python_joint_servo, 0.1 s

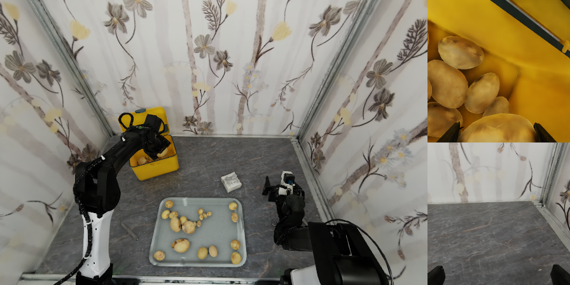R joints -2 87 12 67 4 0, 366 -327 131, 98 -10 -15, -10 -100 1, 95. L joints -10 130 117 -51 0 -61, 540 211 107, 42 -6 -91, 69 -63 36, 66. Camera -44 -50 803, 68 0 -73, 1 -100 1
right.servo_j([-0.034, 1.524, 0.209, 1.170, 0.064, -0.002])
right.gripper.move(0.095)
left.servo_j([-0.171, 2.275, 2.037, -0.892, 0.003, -1.071])
left.gripper.move(0.066)

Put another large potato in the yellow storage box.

left.servo_j([-0.166, 2.241, 2.013, -0.873, 0.023, -1.057])
left.gripper.move(0.074)
